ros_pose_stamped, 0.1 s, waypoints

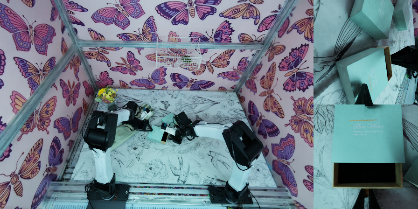R 301 -14 26, 14 49 -86, 95 -30 -1, 9. L 343 108 48, -3 -75 -66, -38 -60 71, 0. Camera -120 68 861, 64 1 -77, 2 -100 1
right_pose: {position: {x: 0.3013, y: -0.0141, z: 0.0260}, orientation: {x: -0.778, y: -0.571, z: -0.210, w: 0.159}}
right_gripper: {position: 0.0090}
left_pose: {position: {x: 0.3426, y: 0.1082, z: 0.0481}, orientation: {x: 0.891, y: -0.184, z: 0.066, w: 0.410}}
left_gripper: {position: 0.0000}

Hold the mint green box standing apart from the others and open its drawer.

right_pose: {position: {x: 0.2937, y: -0.0346, z: 0.0260}, orientation: {x: -0.770, y: -0.579, z: -0.211, w: 0.164}}
right_gripper: {position: 0.0061}
left_pose: {position: {x: 0.3408, y: 0.1129, z: 0.0424}, orientation: {x: 0.901, y: -0.176, z: 0.056, w: 0.392}}
